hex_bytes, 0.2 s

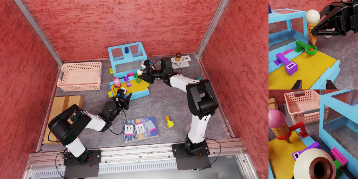R 24 735 565, -90 35 27, 30 2 95, 29. L -55 756 440, 51 11 85, 86 0 -51, 29. Camera 887, -2 85 53, 100 2 0

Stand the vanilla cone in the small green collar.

7C27F981B7FE801809BAD800800800800800800A9F
